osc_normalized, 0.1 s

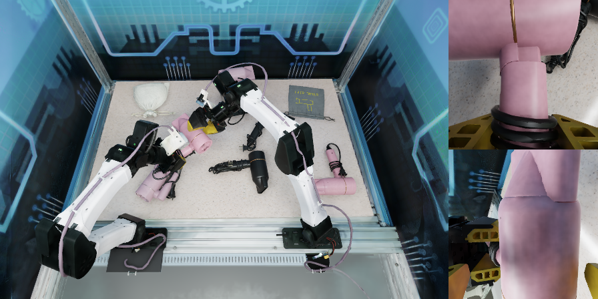R 330 94 201, -32 78 -54, 39 -41 -83, 89. L 248 160 166, 40 -49 -78, -80 -59 -4, 42. Camera -172 -1 943, 50 0 -87, 0 -100 0

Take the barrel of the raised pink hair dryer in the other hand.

[-0.010, 0.015, -0.017, -0.004, 0.006, -0.004, -0.93, 0.000, 0.000, 0.000, 0.000, 0.000, 0.000, 1.00]
